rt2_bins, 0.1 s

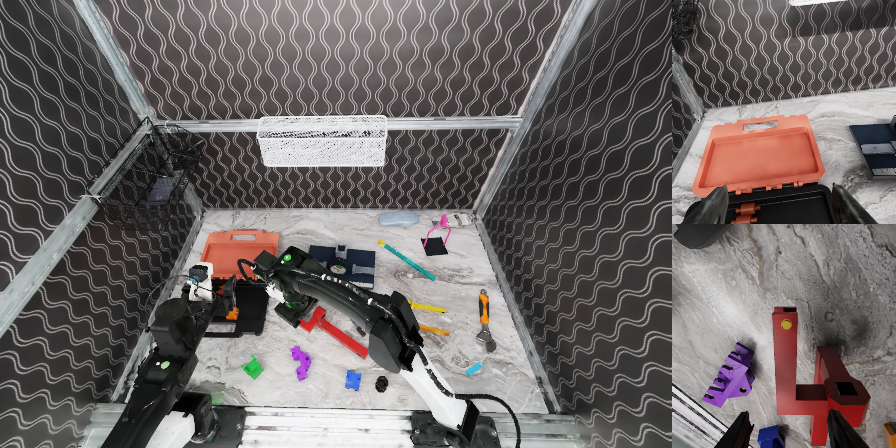R 238 79 125, -1 1 -100, 83 -56 -2, 50. L 294 285 224, 98 -6 -20, -8 -99 -8, 69. Camera -82 -44 870, 66 4 -75, 3 -100 -3

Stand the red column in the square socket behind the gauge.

0 127 129 128 128 128 128 123 128 128 128 128 128 128 67
